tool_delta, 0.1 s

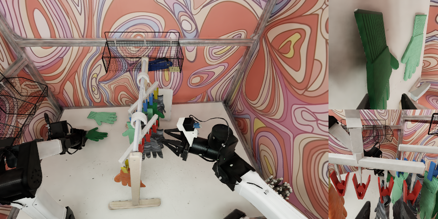R 18 469 302, -94 5 34, 34 1 94, 38. L -411 750 484, 10 70 71, 12 -71 69, 39. Camera 807, 2 74 68, 100 -3 0

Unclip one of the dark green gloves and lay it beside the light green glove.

R500500500500500500501 L497469475513500507501
